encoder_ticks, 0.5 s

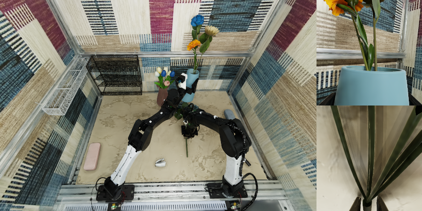R joints 26 114 79 -56 -7 29, 311 -126 15, -8 9 -99, -6 -99 -9, 20. L joints -39 145 126 43 0 -4, 553 -143 332, 71 -58 39, -65 -75 7, 78. Camera -85 59 870, 62 0 -78, -2 -100 -2
2349,3343,2948,1409,1970,2382,20,1605,3699,3476,2541,2052,2000,78

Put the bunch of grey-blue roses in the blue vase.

2356,3334,2940,1420,1996,2395,0,1605,3699,3477,2541,2051,2000,37
